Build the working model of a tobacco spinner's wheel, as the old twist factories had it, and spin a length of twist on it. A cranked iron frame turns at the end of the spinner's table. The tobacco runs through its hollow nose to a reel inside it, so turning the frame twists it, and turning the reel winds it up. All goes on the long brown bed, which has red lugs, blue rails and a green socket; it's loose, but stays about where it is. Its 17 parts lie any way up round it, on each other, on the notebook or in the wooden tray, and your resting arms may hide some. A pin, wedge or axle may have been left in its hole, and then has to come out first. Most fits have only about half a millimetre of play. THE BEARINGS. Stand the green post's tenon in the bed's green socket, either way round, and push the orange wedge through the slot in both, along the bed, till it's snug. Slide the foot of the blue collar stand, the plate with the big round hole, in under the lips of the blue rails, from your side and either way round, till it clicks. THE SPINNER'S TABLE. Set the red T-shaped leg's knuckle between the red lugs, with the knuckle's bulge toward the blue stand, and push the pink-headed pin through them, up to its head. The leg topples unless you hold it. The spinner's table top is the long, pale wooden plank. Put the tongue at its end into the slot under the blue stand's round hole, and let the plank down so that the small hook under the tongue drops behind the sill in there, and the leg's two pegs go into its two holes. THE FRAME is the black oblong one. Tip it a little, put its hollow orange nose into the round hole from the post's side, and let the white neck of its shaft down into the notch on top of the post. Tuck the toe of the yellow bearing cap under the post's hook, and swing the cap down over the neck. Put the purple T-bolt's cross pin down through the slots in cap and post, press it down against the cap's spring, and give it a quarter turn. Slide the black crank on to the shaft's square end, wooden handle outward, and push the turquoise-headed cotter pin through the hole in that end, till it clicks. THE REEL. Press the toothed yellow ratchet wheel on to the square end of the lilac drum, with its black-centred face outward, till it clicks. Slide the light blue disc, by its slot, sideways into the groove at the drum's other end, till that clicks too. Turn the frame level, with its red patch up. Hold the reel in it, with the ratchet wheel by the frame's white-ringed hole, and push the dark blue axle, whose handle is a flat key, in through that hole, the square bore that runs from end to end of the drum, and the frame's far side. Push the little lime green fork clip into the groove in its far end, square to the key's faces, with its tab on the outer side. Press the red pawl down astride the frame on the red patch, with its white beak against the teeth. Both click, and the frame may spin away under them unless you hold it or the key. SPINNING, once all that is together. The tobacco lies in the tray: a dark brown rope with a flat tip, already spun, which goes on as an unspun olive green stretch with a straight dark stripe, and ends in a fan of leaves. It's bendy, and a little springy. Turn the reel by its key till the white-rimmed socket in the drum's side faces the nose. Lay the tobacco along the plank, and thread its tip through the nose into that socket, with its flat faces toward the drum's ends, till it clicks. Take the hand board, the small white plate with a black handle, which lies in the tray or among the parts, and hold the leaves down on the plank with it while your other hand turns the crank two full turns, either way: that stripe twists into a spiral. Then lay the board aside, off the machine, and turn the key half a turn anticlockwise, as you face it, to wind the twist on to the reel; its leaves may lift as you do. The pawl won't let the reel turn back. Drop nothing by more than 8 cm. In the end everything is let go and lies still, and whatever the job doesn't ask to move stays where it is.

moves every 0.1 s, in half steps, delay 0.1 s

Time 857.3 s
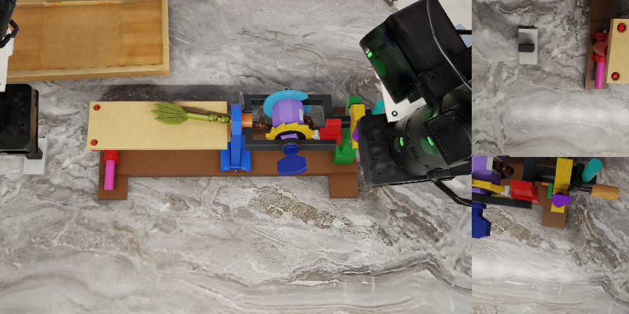C569 R546653309497597523599500514031 L443659317501598522600499502043

hold
hold
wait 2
R477510507502502499500
R452520516502506499500
R430528522502508499500
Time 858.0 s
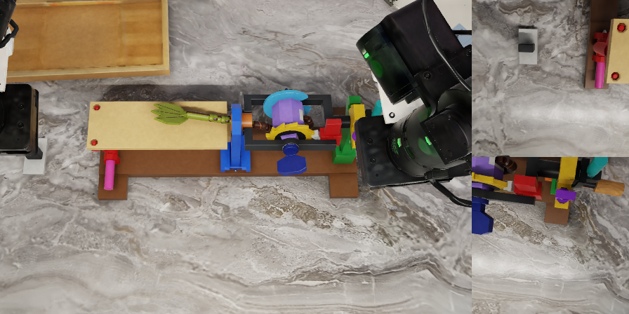C569 R543655308496598521599501515031 L443659317501598522600499502043

R426530531504514500500
R433524532507516501500
R444518531510516502500
R454512528509516500500
R471506522509512500500
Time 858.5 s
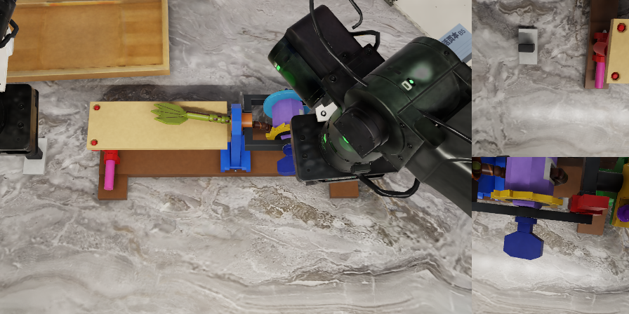C569 R530661312498598519599500511031 L443659317501598522600499502043

R476506519507512501500
R481506516506510499500
R481506516506508499500
R480508515506506499500
R482506514505506497500
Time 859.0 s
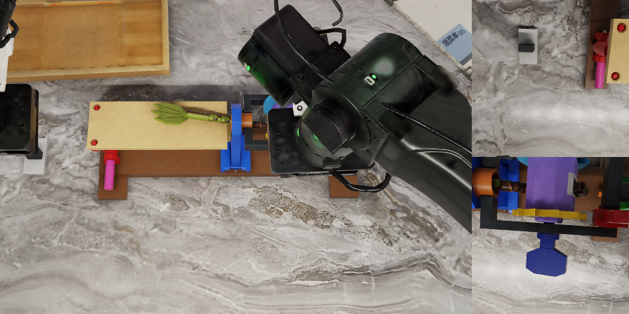C569 R525662313498598520600501507031 L443659317501598522600499502043

R482506514505506497500
R483506515505506497500
R489508513505506497500
R494504510505504497500
R496500509506504499500
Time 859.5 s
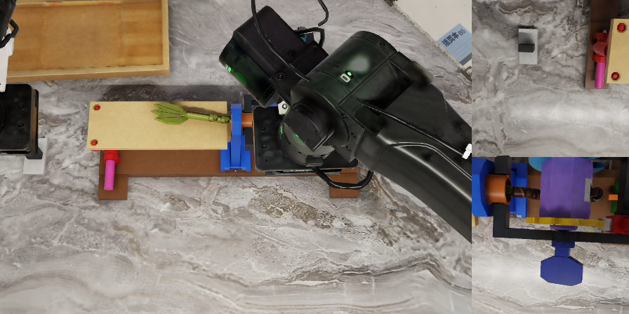C569 R522664314498598520600501506031 L443659317501598522600499502043

R498498510506504499500
R500498509505504497500
R500500509505502497500
R502500508505502497500
R501502506
